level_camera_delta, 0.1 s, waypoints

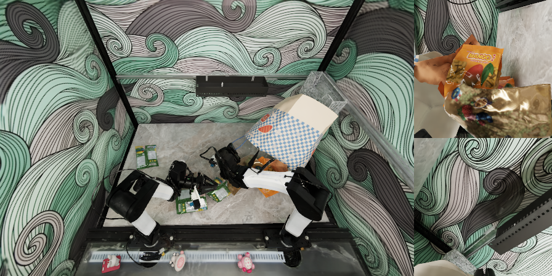R 123 667 529, 20 17 96, -62 -74 26, 4. L 39 745 346, 99 13 -8, -13 99 -5, 29. Camera 887, 0 76 65, 100 0 0

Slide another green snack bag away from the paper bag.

R499500500500500501496 L490502499492495513501
